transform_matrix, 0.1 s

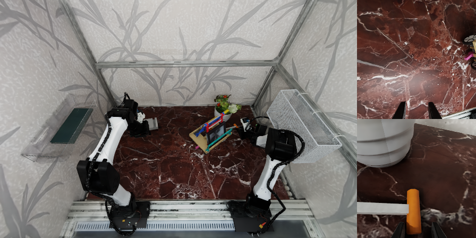R 506 -388 13, 82 29 -50, 36 -93 4, 29. L 330 227 216, 22 -32 -92, 8 -93 35, 24. Camera -119 46 888, 64 1 -77, 0 -100 -1
right matrix: 0.450 0.357 0.818 0.506 0.214 -0.933 0.289 -0.388 0.867 0.045 -0.497 0.013; gripper: 0.029
left matrix: 0.973 0.078 0.218 0.330 0.147 -0.934 -0.324 0.227 0.178 0.348 -0.921 0.216; gripper: 0.024

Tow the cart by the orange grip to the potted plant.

right matrix: 0.488 0.203 0.849 0.476 0.131 -0.979 0.159 -0.385 0.863 0.033 -0.504 0.050
left matrix: 0.973 0.077 0.218 0.331 0.147 -0.934 -0.325 0.227 0.179 0.348 -0.920 0.216
